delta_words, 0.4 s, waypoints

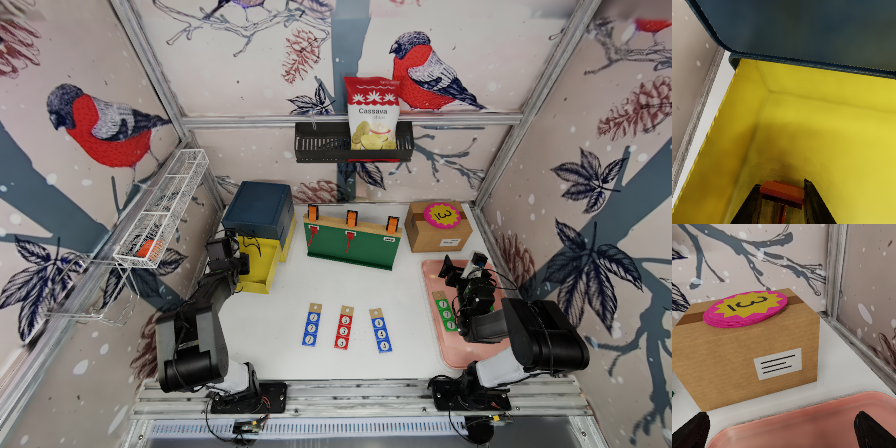R 410 772 482, 19 15 97, 97 10 -21, 96. L -344 785 505, -18 67 72, 98 12 13, 25. Camera 899, -1 77 64, 100 1 0

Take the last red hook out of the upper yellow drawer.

R right 0 L right 9 up 21 near 37 tipnear 7 tipright 2 close 11
